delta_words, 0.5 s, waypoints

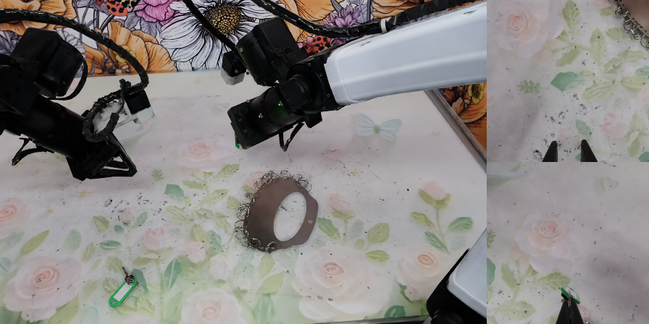R -6 400 484, -38 75 54, 82 1 57, 2. L -200 404 399, 44 86 26, 53 -2 -85, 19. Camera 512, -1 71 71, 100 2 0

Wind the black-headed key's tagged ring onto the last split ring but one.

R right 62 up 2 away 20 cw 8 tipright 1 close 2 L right 60 down 9 near 38 tipaway 7 cw 9 tipleft 6 close 5
